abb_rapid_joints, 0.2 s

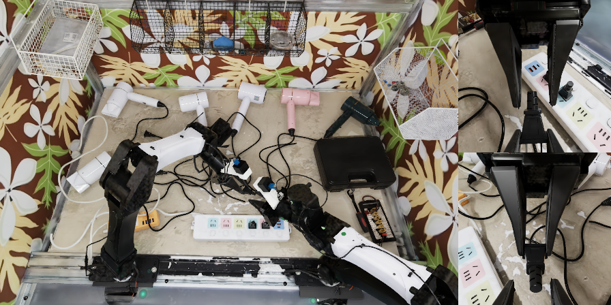R joints 40 48 13 6 -13 -6, 195 -87 109, 50 72 -48, 81 -58 -3, 34. L joints -38 118 87 -55 59 86, 226 -49 112, -51 -68 -52, -80 60 0, 26. Camera -119 -17 898, 52 2 -86, 2 -100 -1
T_ROB_R: MoveAbsJ [39.6,48.1,13.3,6.4,-12.8,-5.8], vmax, fine, tool0;
T_ROB_R: g_MoveTo 34.4;
T_ROB_L: MoveAbsJ [-37.9,118.3,86.6,-54.9,58.8,86.5], vmax, fine, tool0;
T_ROB_L: g_MoveTo 25.7;

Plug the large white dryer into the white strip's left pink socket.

T_ROB_R: MoveAbsJ [40.4,52.4,14.9,11.4,-12.0,-4.5], vmax, fine, tool0;
T_ROB_R: g_MoveTo 35.7;
T_ROB_L: g_MoveTo 0.0;
